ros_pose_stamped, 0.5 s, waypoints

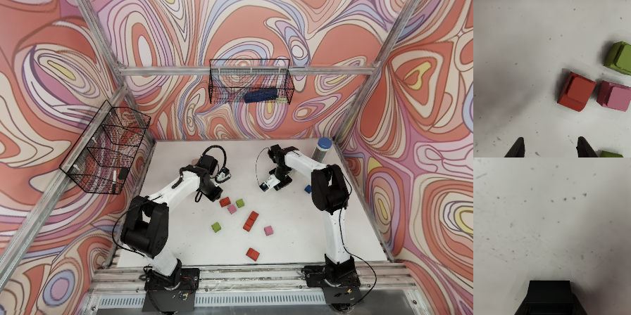R 402 -157 17, 0 -1 -100, 84 54 -1, 31. L 322 155 85, 21 -20 -96, -68 -73 0, 44. Camera -116 59 876, 64 -1 -77, -2 -100 0
right_pose: {position: {x: 0.4017, y: -0.1571, z: 0.0171}, orientation: {x: 0.479, y: 0.878, z: -0.004, w: 0.001}}
right_gripper: {position: 0.0308}
left_pose: {position: {x: 0.3224, y: 0.1546, z: 0.0851}, orientation: {x: 0.921, y: -0.362, z: 0.134, w: 0.054}}
left_gripper: {position: 0.0440}

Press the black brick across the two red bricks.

right_pose: {position: {x: 0.3786, y: -0.1364, z: 0.0797}, orientation: {x: 0.455, y: 0.890, z: 0.011, w: 0.013}}
right_gripper: {position: 0.0000}
left_pose: {position: {x: 0.3226, y: 0.1546, z: 0.0854}, orientation: {x: 0.921, y: -0.362, z: 0.135, w: 0.054}}
left_gripper: {position: 0.0431}
